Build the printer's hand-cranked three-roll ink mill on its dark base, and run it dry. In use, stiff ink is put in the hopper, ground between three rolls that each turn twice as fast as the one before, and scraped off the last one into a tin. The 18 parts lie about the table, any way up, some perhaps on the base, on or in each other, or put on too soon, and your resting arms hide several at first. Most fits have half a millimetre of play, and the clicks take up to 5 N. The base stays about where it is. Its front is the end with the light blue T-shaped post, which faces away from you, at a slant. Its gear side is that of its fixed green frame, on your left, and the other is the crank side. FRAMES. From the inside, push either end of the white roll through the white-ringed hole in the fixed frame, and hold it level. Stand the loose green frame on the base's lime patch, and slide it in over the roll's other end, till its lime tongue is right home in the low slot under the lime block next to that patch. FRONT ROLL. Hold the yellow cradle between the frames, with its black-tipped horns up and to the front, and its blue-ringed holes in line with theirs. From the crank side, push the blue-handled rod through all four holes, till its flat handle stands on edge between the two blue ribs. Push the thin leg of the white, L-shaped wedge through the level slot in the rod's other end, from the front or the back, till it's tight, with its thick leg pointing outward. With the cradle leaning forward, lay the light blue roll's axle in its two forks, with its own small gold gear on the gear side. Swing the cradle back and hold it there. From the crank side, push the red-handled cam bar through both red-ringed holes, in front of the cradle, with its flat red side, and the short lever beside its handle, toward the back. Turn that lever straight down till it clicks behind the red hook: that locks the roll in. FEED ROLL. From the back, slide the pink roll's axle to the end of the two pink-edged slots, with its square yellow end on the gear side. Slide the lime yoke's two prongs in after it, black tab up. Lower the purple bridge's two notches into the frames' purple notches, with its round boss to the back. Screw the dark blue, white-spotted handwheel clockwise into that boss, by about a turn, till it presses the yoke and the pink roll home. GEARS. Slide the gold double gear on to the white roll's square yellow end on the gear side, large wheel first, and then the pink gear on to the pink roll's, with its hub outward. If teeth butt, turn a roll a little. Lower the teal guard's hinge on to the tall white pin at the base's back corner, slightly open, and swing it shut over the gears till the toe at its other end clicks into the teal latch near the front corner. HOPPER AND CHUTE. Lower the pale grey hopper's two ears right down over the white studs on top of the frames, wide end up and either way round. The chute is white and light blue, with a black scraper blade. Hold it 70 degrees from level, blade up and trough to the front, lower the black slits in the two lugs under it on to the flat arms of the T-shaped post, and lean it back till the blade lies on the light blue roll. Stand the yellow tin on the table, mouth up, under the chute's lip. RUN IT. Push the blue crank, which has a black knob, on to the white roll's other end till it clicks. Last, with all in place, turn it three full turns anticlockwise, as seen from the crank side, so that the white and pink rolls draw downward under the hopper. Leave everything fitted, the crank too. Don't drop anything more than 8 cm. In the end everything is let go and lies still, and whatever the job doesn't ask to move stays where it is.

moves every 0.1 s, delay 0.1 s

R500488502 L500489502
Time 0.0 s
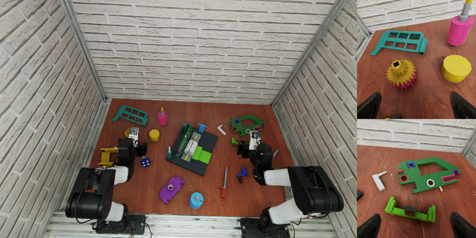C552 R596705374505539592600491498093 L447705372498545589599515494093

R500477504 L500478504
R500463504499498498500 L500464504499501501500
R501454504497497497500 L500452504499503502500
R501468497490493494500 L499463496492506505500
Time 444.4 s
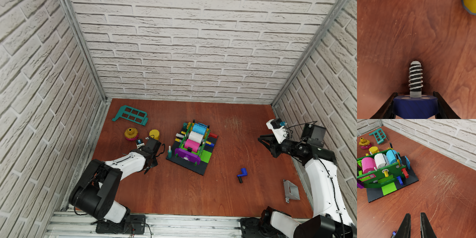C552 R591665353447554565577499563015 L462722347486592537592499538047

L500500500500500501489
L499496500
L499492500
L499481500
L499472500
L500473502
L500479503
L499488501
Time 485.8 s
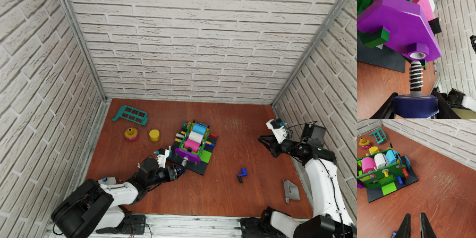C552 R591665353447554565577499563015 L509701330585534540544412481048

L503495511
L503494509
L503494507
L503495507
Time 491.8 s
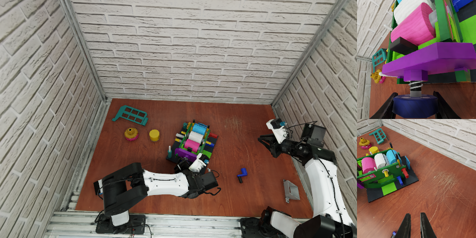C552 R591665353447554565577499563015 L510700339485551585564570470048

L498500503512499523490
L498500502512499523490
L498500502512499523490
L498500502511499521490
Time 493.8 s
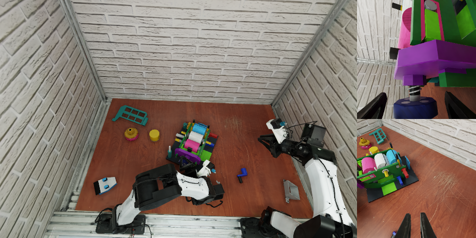C552 R591665353447554565577499563015 L511700340470521593529595488079

L495500499499500503500
L495500499499500503500
L495500499498500498500
L496500499496500493500
L497500499493500485500
L500497500491500478500
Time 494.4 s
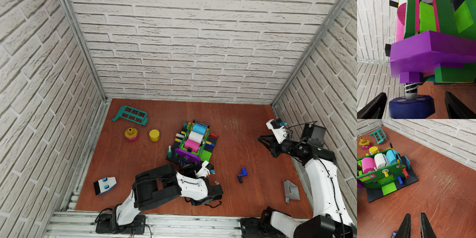C552 R591665353447554565577499563015 L509701340470522593529595487079

L503496500489500473500
L505499500488501472500
L507502500487502473500
L508504499487502473500
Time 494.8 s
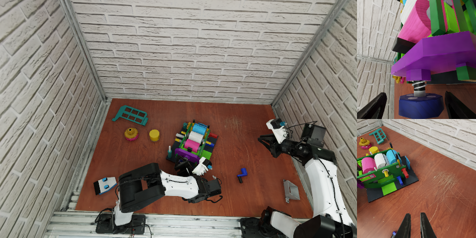C552 R591665353447554565577499563015 L508700340475536590549584480079

L509503499487502472500
L510502499487502472500
L510501499487503471500
L511500499487503471500
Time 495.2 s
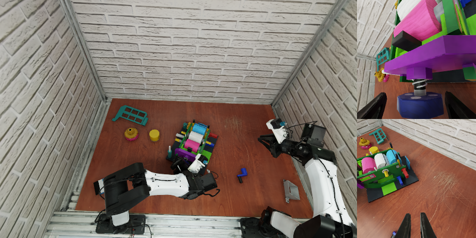C552 R591665353447554565577499563015 L508701340485551585567568471079

L511500498488503471500
L513498498488504470500
L514498498488504469500
L515496498489503468500
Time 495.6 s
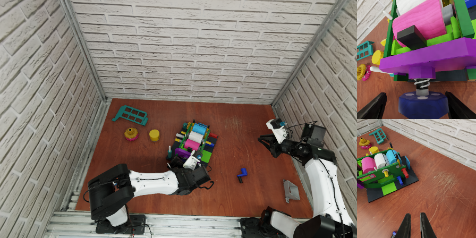C552 R591665353447554565577499563015 L507702339497563578580548464079

L516495498489503468500
L517494497489503468500
L517493497490503468500
L518492497490504467500
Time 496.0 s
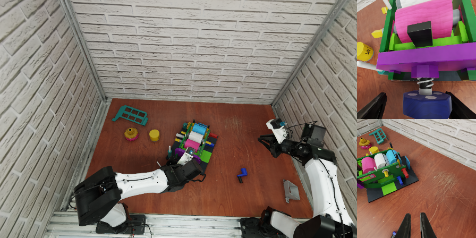C552 R591665353447554565577499563015 L507703339512570570589523461079

L518491498490504467500
L518489498490504467500
L520486498491504466500
L519485498492504466500
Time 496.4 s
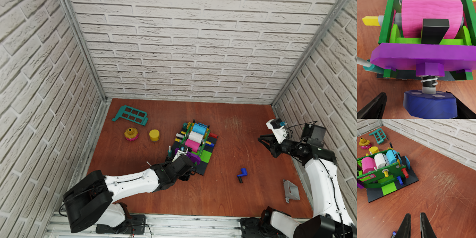C552 R591665353447554565577499563015 L507704339529573562592496462079

L519484498492504466500
L518482499493504466500
L518480500493504466500
L517479501494504466500
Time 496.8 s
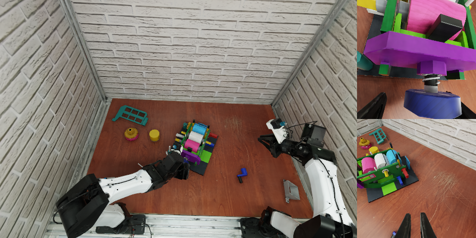C552 R591665353447554565577499563015 L508706338546571553588469465079

L516477501495503466500
L515476501495503466500
L514475502495503467500
L512475503495502467500
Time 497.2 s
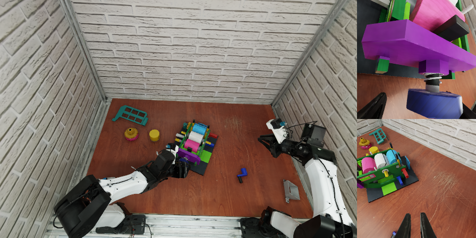C552 R591665353447554565577499563015 L510706337563563546577443471080

L511476503495502467500
L512478501495503468500
L510478501496503470500
L508478502497502473500
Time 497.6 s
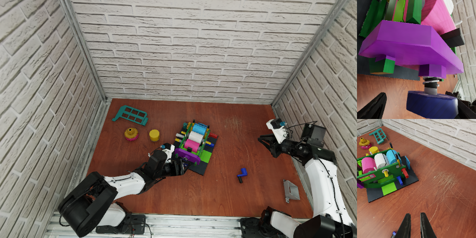C552 R591665353447554565577499563015 L511705337577549541560423479080

L506478502500502480500
L505478503503501486500
L504479503505501490500
L504482501506502492500
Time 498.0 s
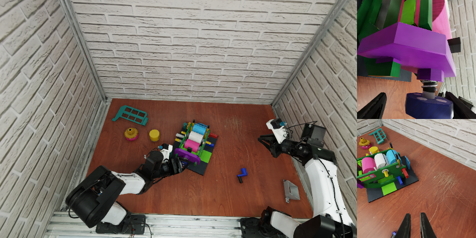C552 R591665353447554565577499563015 L512704338583540540548414486080

L503485500506503494500
L503486499506503495500
L504487499505503495500
L504489498504503496500
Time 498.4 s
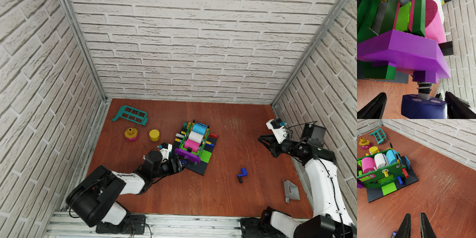C552 R591665353447554565577499563015 L512702338584536541546412484080

L503492499503502498500
L501495499
L500498500
L500498500
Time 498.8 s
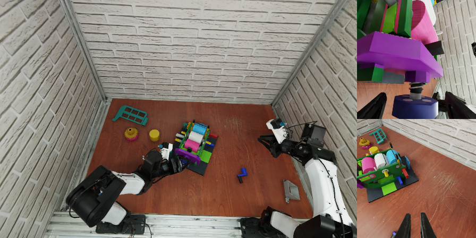C552 R591665353447554565577499563015 L513700338585533540543412481080

hold
hold
hold
hold
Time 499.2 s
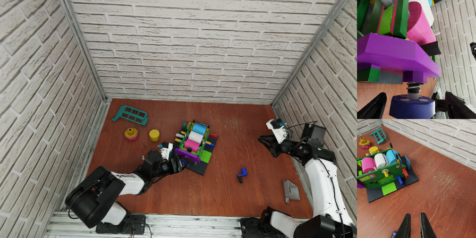C552 R591665353447554565577499563015 L513699338586532540542412481080

hold
hold
hold
hold
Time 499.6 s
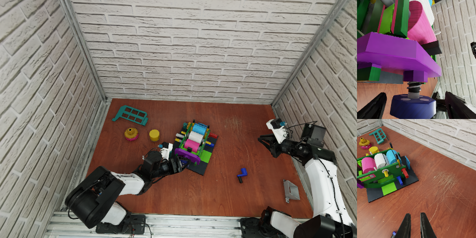C552 R591665353447554565577499563015 L513700338586533540543412481080

L500500501500500500460
L500499501501500500460
L500499501501500499475
L500499501501500499487
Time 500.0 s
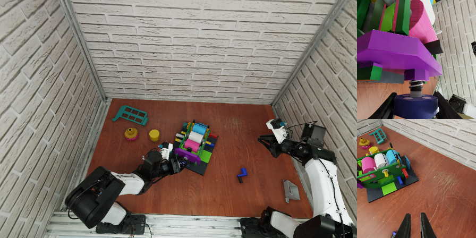C552 R591665353447554565577499563015 L513700338585533540543412481050

L500499501500500499487
L500499501500500499487
L501499501503499504490
L501500502505499510490
L501500502508499516490
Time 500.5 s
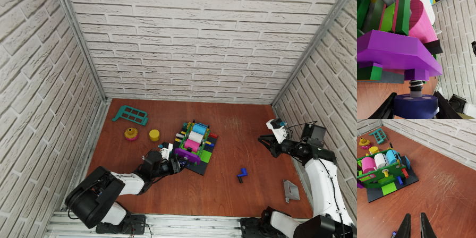C552 R591665353447554565577499563015 L512700338585534540544413480050

L500500504510498521490
L499501504511498524490
L498501504512499526490
L498501505512499527490
